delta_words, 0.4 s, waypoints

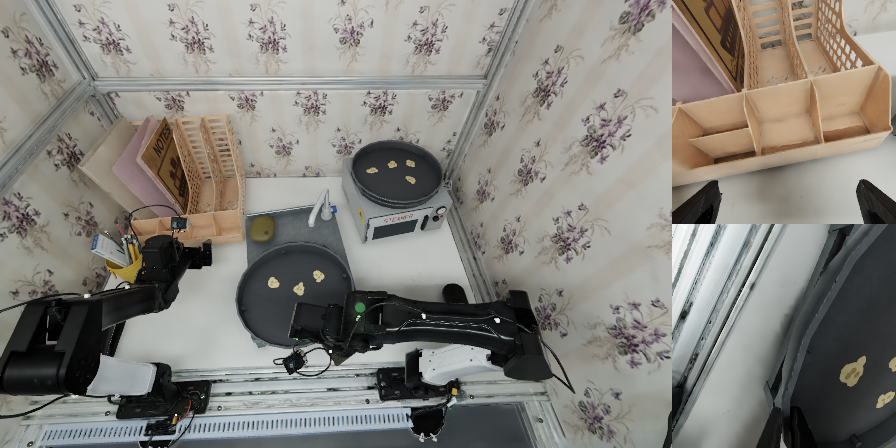R -1 694 234, -19 94 28, -54 -34 77, 5. L -398 738 511, -7 45 89, 99 10 3, 88. Camera 844, 2 78 62, 100 -2 0

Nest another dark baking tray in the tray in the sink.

R left 2 up 4 away 19 tipaway 3 ccw 1 tipleft 3 close 5 L right 0
